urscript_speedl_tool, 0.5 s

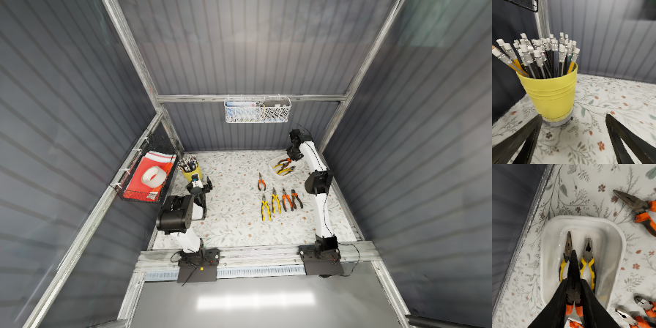R 322 757 683, 9 95 31, 55 21 -81, 18. L -288 766 509, -25 16 96, 96 -4 26, 89. Camera 884, 0 77 64, 100 0 0

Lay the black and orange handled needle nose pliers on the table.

speedl(in_tool([0.000, -0.003, -0.005, 0.00, 0.00, 0.00]), a=5) # right
rq_move(255) # right
speedl(in_tool([0.000, 0.000, 0.000, 0.00, 0.00, 0.00]), a=5) # left
rq_move(0) # left
